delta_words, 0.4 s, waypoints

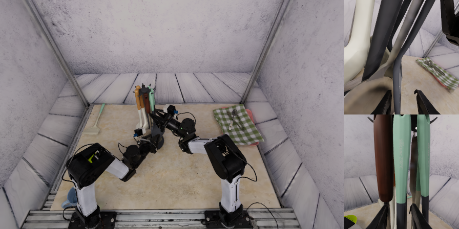R -90 610 555, -84 -28 46, 48 1 88, 28. L -93 753 520, 50 0 86, 78 -42 -46, 33. Camera 891, 0 74 67, 100 0 0

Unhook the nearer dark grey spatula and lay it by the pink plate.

R right 1 down 6 away 5 tipnear 1 cw 2 tipright 1 open 1 L left 2 down 7 away 2 tipnear 1 tipleft 1 open 1
